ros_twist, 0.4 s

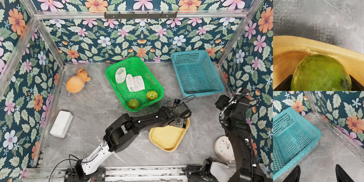R 322 -425 195, 78 -33 -53, -52 -82 -25, 57. L 275 -187 37, 26 -37 -89, -35 -90 27, 85. Camera -87 50 965, 53 -1 -85, -2 -100 0

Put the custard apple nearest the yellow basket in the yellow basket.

right_twist: {linear: {x: 0.000, y: 0.000, z: 0.000}, angular: {x: 0.00, y: 0.01, z: 0.00}}
right_gripper: {position: 0.058}
left_twist: {linear: {x: 0.001, y: 0.046, z: 0.148}, angular: {x: -0.01, y: 0.03, z: -0.06}}
left_gripper: {position: 0.086}
